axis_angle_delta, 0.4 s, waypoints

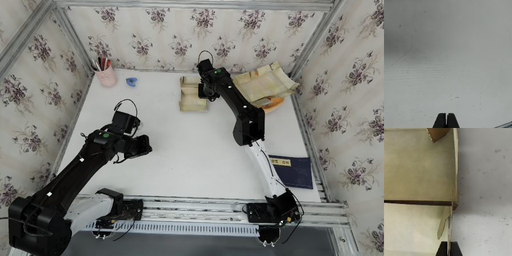R 542 -57 44, 38 4 -92, 1 -100 -4, 2. L 211 183 110, 28 -40 -87, 9 -89 44, 0. Camera -118 15 832, 51 0 -86, 2 -100 1

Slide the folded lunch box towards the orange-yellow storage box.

right position: -0.2 -0.1 -0.1; rotation: -0.44 0.90 0.01 0.5; gripper: 0.0
left rotation: -0.79 0.11 -0.60 0.1
